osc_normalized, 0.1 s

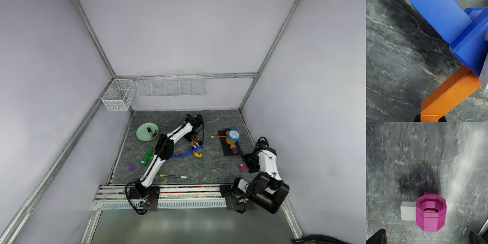R 139 -396 71, 0 0 -100, -98 -20 0, 70. L 367 -22 45, 4 -1 -100, -70 72 -3, 11. Camera -108 38 889, 62 0 -78, -2 -100 -1

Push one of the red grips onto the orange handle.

[0.000, 0.000, 0.000, 0.000, 0.000, 0.000, -0.51, -0.011, 0.028, -0.017, 0.005, 0.004, 0.087, 1.00]
